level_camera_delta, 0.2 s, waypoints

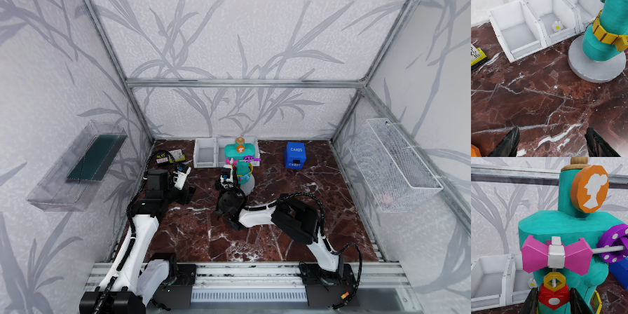R -13 668 476, 16 -7 98, 99 -2 -16, 27. L -193 694 408, 32 65 69, 91 0 -42, 56. Camera 887, 1 77 63, 100 -1 0

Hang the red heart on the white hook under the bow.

R507500500500501500489 L500500500500500500499
